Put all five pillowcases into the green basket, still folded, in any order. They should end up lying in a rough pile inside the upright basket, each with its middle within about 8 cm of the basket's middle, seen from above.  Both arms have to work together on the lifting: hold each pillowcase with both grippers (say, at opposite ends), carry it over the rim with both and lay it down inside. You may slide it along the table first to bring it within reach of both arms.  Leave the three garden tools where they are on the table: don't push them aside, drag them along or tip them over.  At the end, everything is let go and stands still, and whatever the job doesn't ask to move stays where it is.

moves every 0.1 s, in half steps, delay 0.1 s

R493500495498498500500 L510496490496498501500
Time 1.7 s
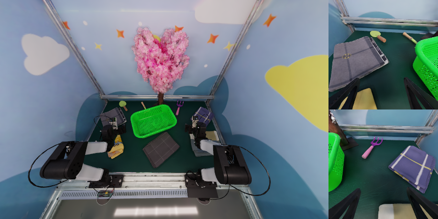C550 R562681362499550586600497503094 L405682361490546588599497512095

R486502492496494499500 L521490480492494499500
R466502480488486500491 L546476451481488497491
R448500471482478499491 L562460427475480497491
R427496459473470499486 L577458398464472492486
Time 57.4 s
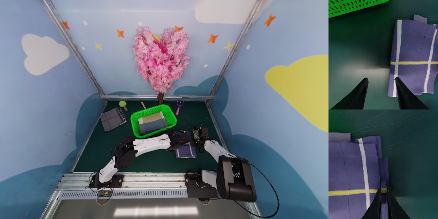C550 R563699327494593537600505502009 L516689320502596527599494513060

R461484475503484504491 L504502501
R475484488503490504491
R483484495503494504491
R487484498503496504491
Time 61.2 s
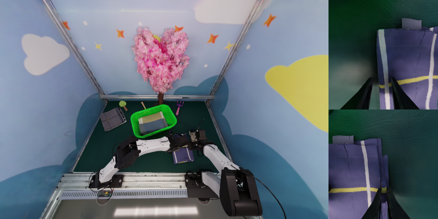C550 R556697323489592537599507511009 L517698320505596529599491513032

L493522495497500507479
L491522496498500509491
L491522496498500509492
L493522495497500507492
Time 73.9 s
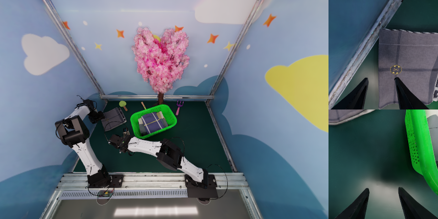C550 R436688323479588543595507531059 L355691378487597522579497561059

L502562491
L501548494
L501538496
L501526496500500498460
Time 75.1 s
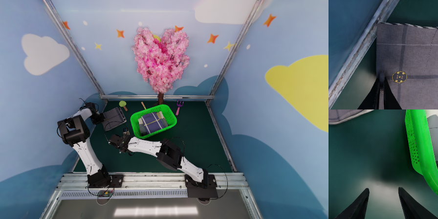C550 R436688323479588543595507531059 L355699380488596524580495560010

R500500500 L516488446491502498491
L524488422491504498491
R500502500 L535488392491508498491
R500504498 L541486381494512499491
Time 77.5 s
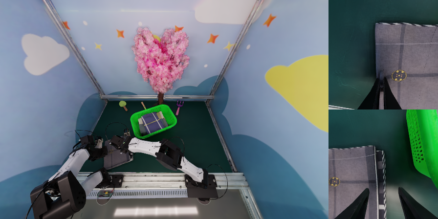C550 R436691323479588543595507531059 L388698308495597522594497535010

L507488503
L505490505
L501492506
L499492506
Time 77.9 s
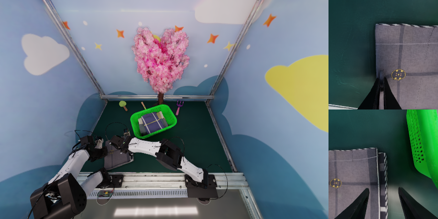C550 R436691323479588543595507531059 L389697307496597523594496534010

L497492507
L497494507
L497496507
L497496507
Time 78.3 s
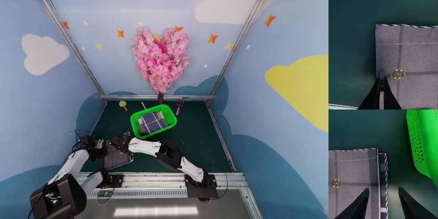C550 R436691323479588543595507531059 L390697307497597523594495533009

L497496507
L497498505
L496500503
L496500503
hold
L496500503
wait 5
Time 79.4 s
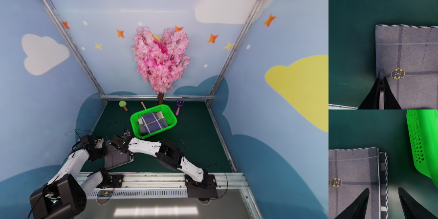C550 R436691323479588543595507531059 L390696308496597523594496533009

hold
hold
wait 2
R502512500
R504526497500498498500
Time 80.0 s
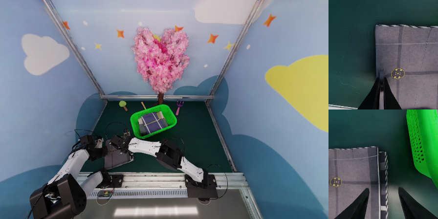C550 R436691323479588543595507531059 L389696308496597524594496533009

R504538499
R498544500
R493544503
R489546504
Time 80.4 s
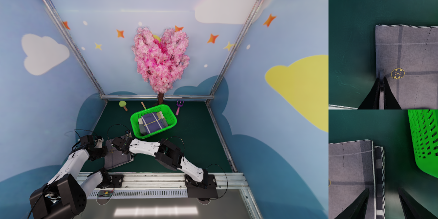C550 R438696322481589542595505531059 L389696308496597524594496533009

R489542504
R491542504
R494536501502498500460
R494530501500498498460
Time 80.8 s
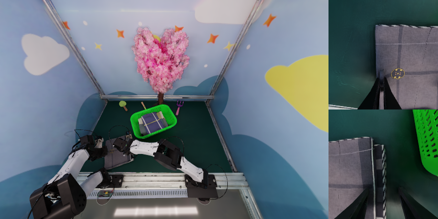C550 R437699323478588543595508532041 L389696308496597524594496533009

R500530500499498496460
R504530501499500494479
R504532499499500494490
R504530499499500494491
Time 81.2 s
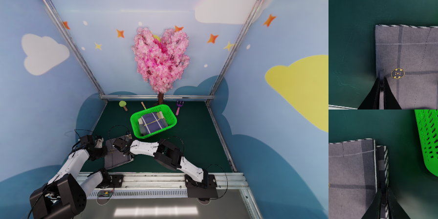C550 R436699323477587543594509532010 L389696308496597524594495533009

R506530499499500494491
R502504502499500494491 L502490498
R500476502499500494491 L502480498
R502448502 L504452499
R504422501 L506430497
R505398503 L506414497
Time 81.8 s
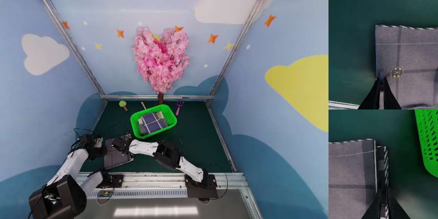C550 R436698323479588543595507532010 L389693309496597524594496533009

R509388502 L506412497
R512400500500498498491 L507432493
R516416497 L506450491
R518438497 L506474489
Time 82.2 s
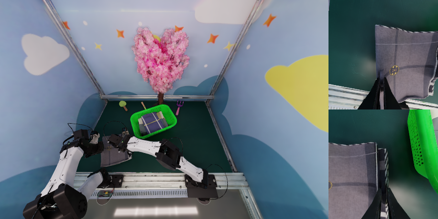C550 R434687324479588543594507532010 L389680310496597525595496532009

R514446497 L504486491
R510450500 L503490495
R506448501 L502492498
R505446503 L500490498
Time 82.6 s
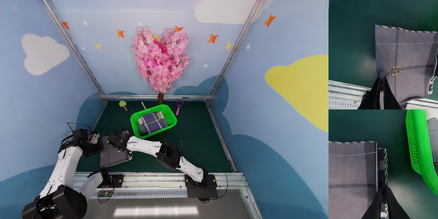C550 R436687323481589541594505533010 L390679309497597523594495533009

R503446504503500506491 L498490500
R503450504503500506491 L498490500
R503456504503500506491 L498494500
R501466504
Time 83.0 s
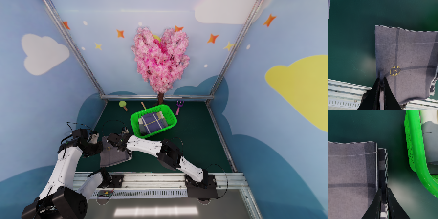C550 R436684323481589541594505533010 L390678309497597523594495533009

R499480504
R498496502
R498504502
R498504502
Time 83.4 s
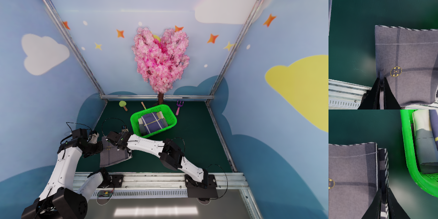C550 R436680323479589542594506533010 L390677309497597524594495533009

R498504500
R498504500
R498504500
R498504502
R498504500
R498504500
R500504500
R500504500
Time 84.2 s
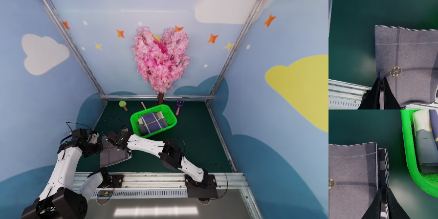C550 R436680323479588542594507533010 L390677309497597524594495533009

R500506500
R502506500
R502506500
R502504500
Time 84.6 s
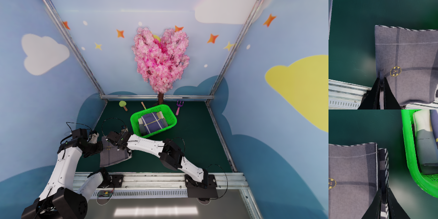C550 R436680323479588542594507533010 L390677309496597524594495533009

R504488501 L502488500500498500492
R505474505500498500491 L504474501
R515436517 L516436511500494500492
R524398530500494500491 L526404520500492500492
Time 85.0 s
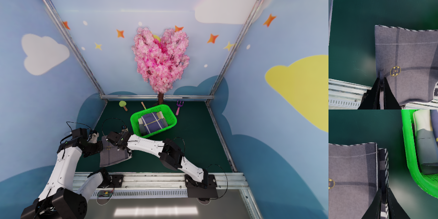C550 R436679324479588542594507533010 L391675309496597524594495533009

R554384561500492500491 L555398547500490500492
R586394582498490498491 L581414562496488499492
R617432592495490495491 L607450574491486496492
R626456599495488495491 L612474577489484496492
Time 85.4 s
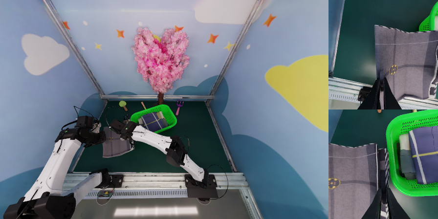C550 R444663335477587544594508533010 L401659321495596528595495531009

R625482601495488495491 L612492575489482498492
R611490603498488500491 L608498580492482501492
R605494607501488504491 L608500586496484503492
R604492611501490506491 L607500592498486502492
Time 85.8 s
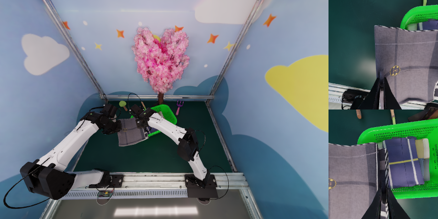C550 R467660352481590540594505534010 L422657337497597524594495533009

R604488613503490507491 L605500594498486502492
R605488615504490509491 L605500596499486504492
R594492602503490507491 L595504582497486505492
R580492589503488507491 L580506567495486505492
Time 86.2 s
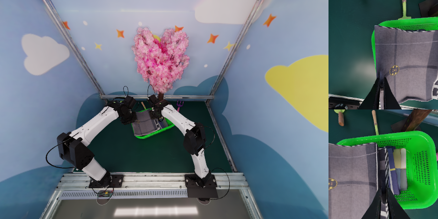C550 R487660370481590540594505535010 L443657355498597526594493534009

R554510569501488508491 L552524547493486507492
R534530561501488508491 L537538534493486507492
R510572541499488506491 L510572512491486508492
R491602528499490506491 L496596503491488508492
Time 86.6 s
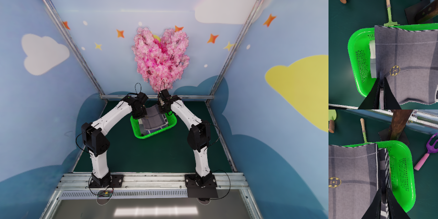C550 R501660381479589541593506536010 L456660365497596527593493535009

R483614517499492506491 L489604496493490505492
R481602516501494506491 L490600500497492505492
R481580520503494507491 L493580505501492504492
R481566520503496507491 L493566507502494502492
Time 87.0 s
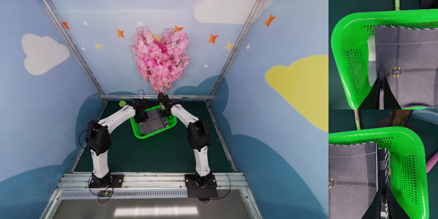C550 R501675381478589539592506538010 L456674364495597523593497537009

R483554517501496506491 L495550505
R484544513501496506491 L494542501
R486534511499496506523 L494528501498496502524
R483530509499496506523 L494522501498496502524
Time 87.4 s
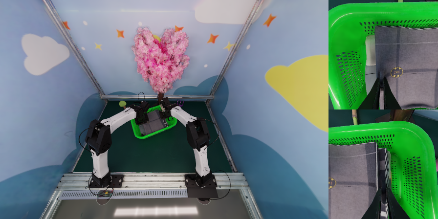C550 R501680382478589540592506538012 L456679365494597525592496538011

R483526507497496507518 L494522499496496503518
R485526505497498505500 L491522494494496503500
R486528503495498505500 L490524492493498505500
R486528503495498505500 L490522492493498505500
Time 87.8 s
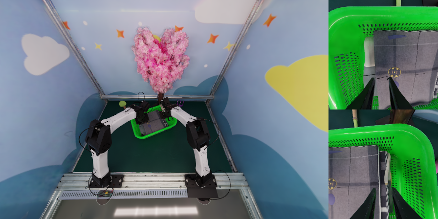C550 R501680383477588542592506538031 L456679366495596526592494539032

R488526500494498503500 L490522492493498505500
R492516499 L490514492494498503500
R492504499 L492508491
R494494501 L493502495
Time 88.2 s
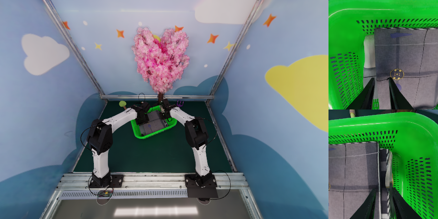C550 R500684383477589539592507539031 L456682366494597524592496539032

R496494501 L495498497
R498494502 L498496498
R498494502
R498494502
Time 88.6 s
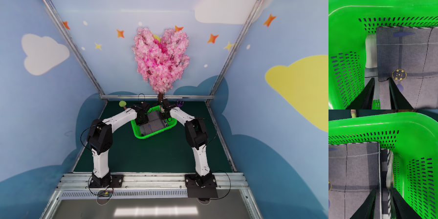C550 R500684383476589539592508539031 L455682365493597523592497540032

R498494502
R500494502
R500496502 L502496502
R500496502 L502496502
R500496502 L502496502
L502496502
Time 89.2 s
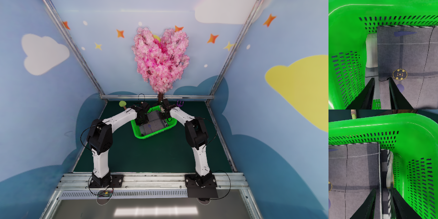C550 R500684383476589539592508539031 L455682365493597523592497540032

L500496502
L502496502
hold
R502486498 L500482502
R502472498 L500468500
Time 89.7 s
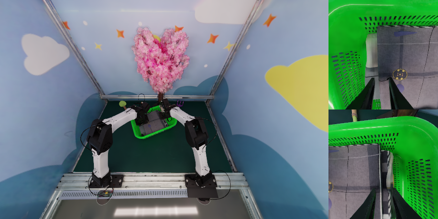C550 R499683384475588540592508539031 L455682365493597522592498540032

R512432488504500501507 L490426492506500501507
R524400477504500501507 L481392483509500502507
R555380447507500503511 L447372455511500502511
R584358427513500506508 L420360431515500503508
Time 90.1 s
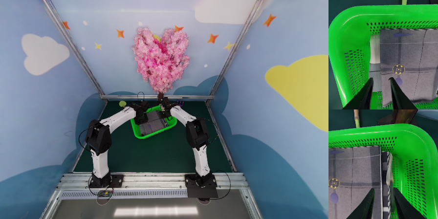C550 R500677382476588540592508539039 L454675364492597523592498540040

R598382415513500506512 L401392417513500504511
R599424410509498502508 L398436411507500507507
R568474430504496499511 L424480433501504508511
R545506445498494498508 L451502454498506509508
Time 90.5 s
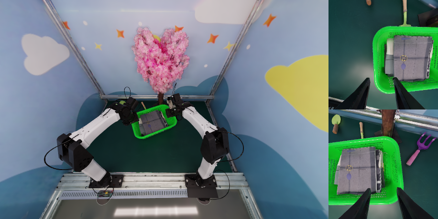C550 R515657372474583548593508536053 L440656352492595532590493542054

R520512468498492498500 L478506480499506506500
R509504480500494500500 L490504492499506504500
R504494489502494502500 L495498495
R502492489 L495496497
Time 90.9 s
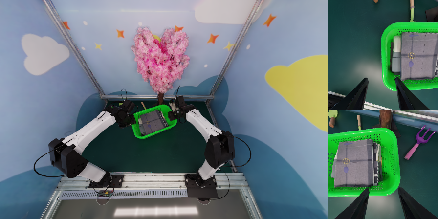C550 R519659368474585546592508537059 L436657348490595530591496541060

R504492489 L495496497
R504492489 L495496497
R503492493 L497496496
R502494498 L497498496
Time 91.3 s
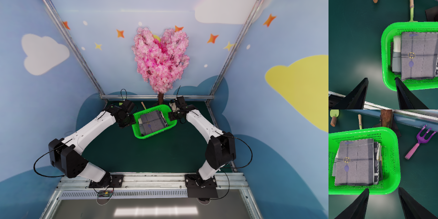C550 R519659367473585546592509539059 L436657348490595530591497540060

hold
hold
hold
hold
